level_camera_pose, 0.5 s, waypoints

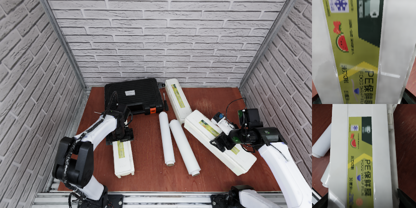R 296 683 352, -35 84 41, 76 0 65, 87. L -177 808 389, -4 100 5, 97 3 23, 88. Camera 885, 1 78 62, 100 -1 0
R574671338465584541576500565087 L456702347496600505597503523088

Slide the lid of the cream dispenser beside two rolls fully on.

R567671342469584545583500556076 L456702348498600509598500522076
